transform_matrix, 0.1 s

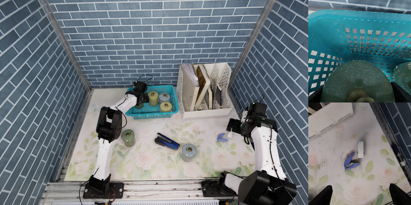R 244 -415 173, 37 -17 -91, -42 -91 0, 90. L 567 152 71, 62 10 -78, 15 -99 0, 89. Camera -125 29 883, 63 1 -78, -1 -100 -2
right matrix: 0.826 -0.424 0.372 0.244 -0.387 -0.905 -0.174 -0.415 0.411 0.000 -0.912 0.173; gripper: 0.090
left matrix: 0.772 0.153 0.617 0.567 0.117 -0.988 0.100 0.152 0.625 -0.005 -0.781 0.071; gripper: 0.089

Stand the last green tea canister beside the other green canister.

right matrix: 0.826 -0.424 0.372 0.244 -0.387 -0.906 -0.174 -0.414 0.410 0.000 -0.912 0.173
left matrix: 0.771 0.154 0.617 0.568 0.117 -0.988 0.099 0.152 0.625 -0.004 -0.780 0.071; gripper: 0.087
